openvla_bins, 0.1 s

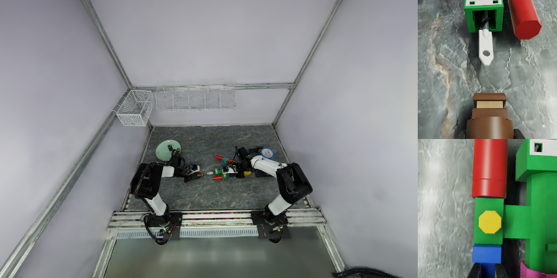R 149 248 885, -49 59 64, -14 -78 61, 12. L -78 255 911, 84 26 47, 11 78 -62, 31. Camera 889, -1 -62 -78

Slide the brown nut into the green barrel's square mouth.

128 128 128 128 128 128 0 128 128 128 128 128 128 0
